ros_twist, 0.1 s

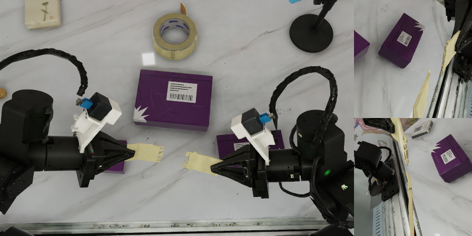R 151 -76 180, 4 96 -29, 79 -21 -57, 2. L 175 88 207, 11 -87 -47, -83 -34 44, 2. Camera -1 5 851, 35 -1 -94, -2 -100 0

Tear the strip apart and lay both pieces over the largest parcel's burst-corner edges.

right_twist: {linear: {x: 0.000, y: 0.000, z: 0.000}, angular: {x: 0.00, y: 0.00, z: 0.00}}
right_gripper: {position: 0.000}
left_twist: {linear: {x: 0.000, y: 0.000, z: 0.000}, angular: {x: 0.00, y: 0.00, z: 0.00}}
left_gripper: {position: 0.000}
